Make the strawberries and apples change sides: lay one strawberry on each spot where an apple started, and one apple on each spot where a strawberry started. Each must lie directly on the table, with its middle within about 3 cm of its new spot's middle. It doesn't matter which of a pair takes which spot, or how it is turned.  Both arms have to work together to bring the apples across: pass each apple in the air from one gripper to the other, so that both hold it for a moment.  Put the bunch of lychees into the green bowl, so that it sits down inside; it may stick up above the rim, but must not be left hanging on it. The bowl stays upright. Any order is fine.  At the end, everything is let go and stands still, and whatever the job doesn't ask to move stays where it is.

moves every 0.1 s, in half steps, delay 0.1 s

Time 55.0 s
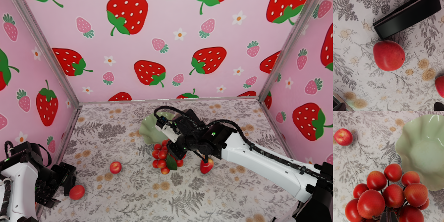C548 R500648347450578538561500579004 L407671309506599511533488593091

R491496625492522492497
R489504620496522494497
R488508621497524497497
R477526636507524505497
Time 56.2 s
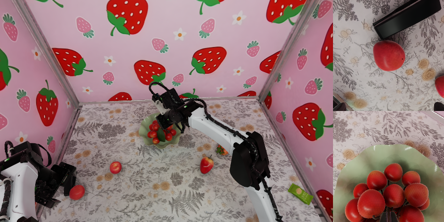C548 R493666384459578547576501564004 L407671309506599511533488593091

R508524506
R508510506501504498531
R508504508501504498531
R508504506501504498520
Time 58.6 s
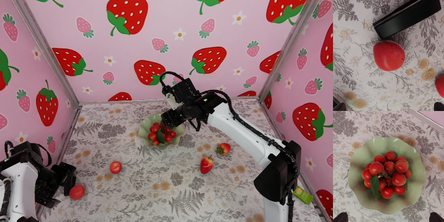C548 R505644372461579548578500563086 L407671309506599511533488593091

R499494497
R499494497
R498494499
R498494499
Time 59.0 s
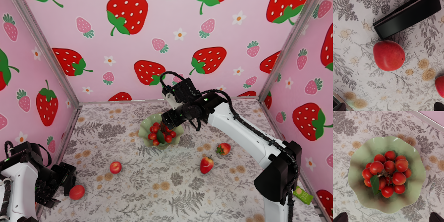C548 R505643371461579548578500563086 L407671309506599511533488593091

hold
hold
hold
hold
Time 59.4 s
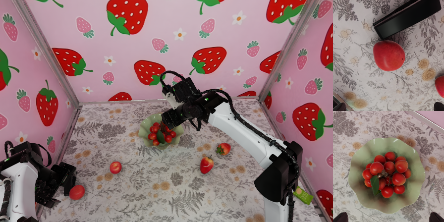C548 R505643372461578548578500563086 L407671309506599511533488593091

hold
hold
hold
hold
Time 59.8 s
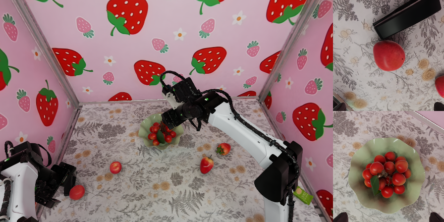C548 R505643372461578548578500563086 L407671309506599511533488593091

hold
hold
hold
hold
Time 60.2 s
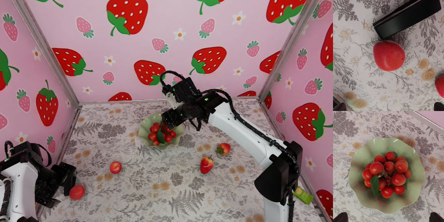C548 R505643372461578548578500563086 L407671309506599511533488593091

hold
hold
hold
hold
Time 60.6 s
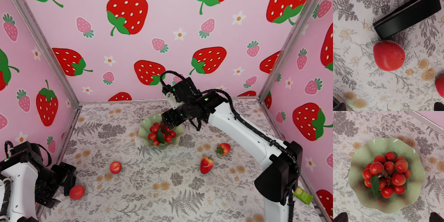C548 R505643372461578548578500563086 L407671309506599511533488593091

done
